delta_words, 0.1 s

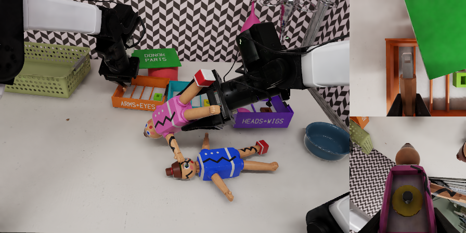R 30 320 391, -88 47 3, 26 54 -80, 60. L -134 415 638, 6 91 42, 99 -1 -12, 14. Camera 480, 2 65 76, 100 -3 0

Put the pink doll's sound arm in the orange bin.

R close 41 L left 2 down 28 near 3 tipnear 1 tipleft 1 close 14
